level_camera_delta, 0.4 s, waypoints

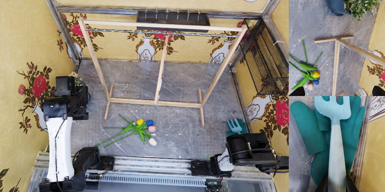R 571 950 264, 19 75 63, 89 -41 21, 24. L -261 678 390, 3 84 54, -4 -54 84, 92. Camera 981, 1 85 53, 100 -1 0

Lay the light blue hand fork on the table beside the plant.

R491467501499499503476 L500500500500500500500
